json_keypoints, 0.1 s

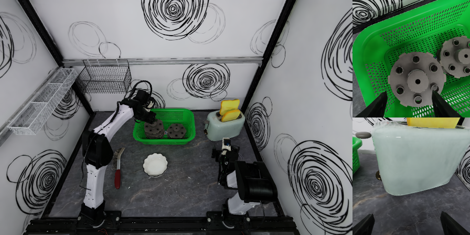R 350 -328 82, 96 -6 -28, -5 -100 4, 91. L 497 107 162, 43 -17 -89, -36 -93 0, 64. Camera -148 -69 882, 67 1 -74, 0 -100 -1
{"right": {"points": [235.4, -320.7, 116.1, 353.0, -272.1, 79.8, 347.7, -383.1, 84.6]}, "left": {"points": [445.3, 126.9, 268.0, 481.4, 67.4, 161.5, 512.2, 146.1, 161.6]}}

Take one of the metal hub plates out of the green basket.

{"right": {"points": [226.2, -293.0, 136.1, 333.0, -221.9, 104.1, 354.1, -326.8, 134.6]}, "left": {"points": [453.3, 111.5, 236.2, 489.5, 50.4, 130.9, 522.0, 127.4, 130.5]}}
